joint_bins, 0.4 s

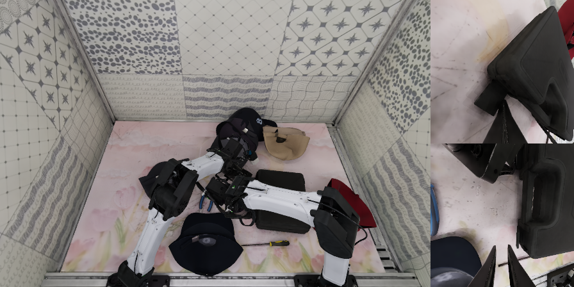R joints 59 109 83 -66 20 64, 226 -45 76, 26 -22 -94, -11 -97 20, 19. L joints -36 135 101 -31 37 2, 364 -89 25, -10 -68 -72, -69 -48 55, 0. Camera -109 69 884, 63 -1 -78, 0 -100 1

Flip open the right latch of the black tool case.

126 117 119 129 129 125 72 128 128 129 128 128 128 0
